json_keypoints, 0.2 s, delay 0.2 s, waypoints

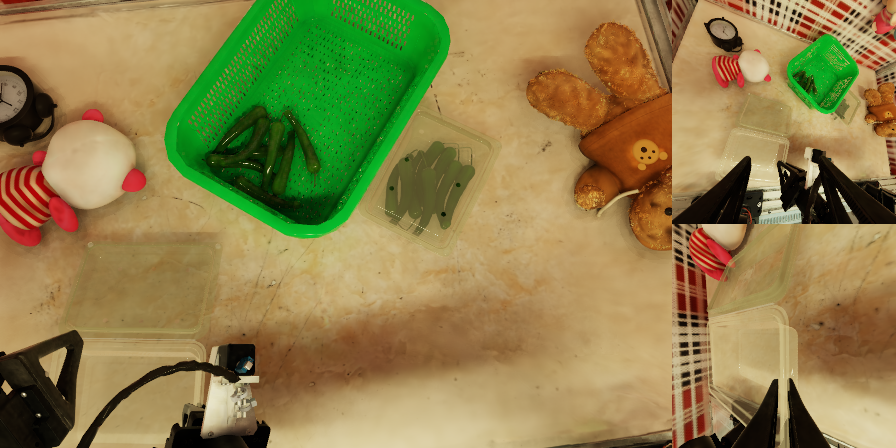R 136 171 78, 48 45 -76, -10 -83 -55, 12. L 199 243 299, 63 -19 -76, 9 -95 31, 72. Camera 152 4 749, 27 -3 -96, -12 -99 0
{"right": {"points": [78.9, 117.4, 168.8, 137.9, 184.4, 87.0, 134.6, 157.9, 69.3]}, "left": {"points": [123.5, 265.2, 389.6, 202.8, 199.1, 313.2, 194.8, 286.0, 284.8]}}

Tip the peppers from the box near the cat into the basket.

{"right": {"points": [75.2, 119.4, 143.9, 133.5, 182.9, 59.2, 130.9, 159.4, 44.4]}, "left": {"points": [123.7, 264.9, 390.1, 202.7, 198.8, 313.3, 194.7, 285.8, 285.1]}}
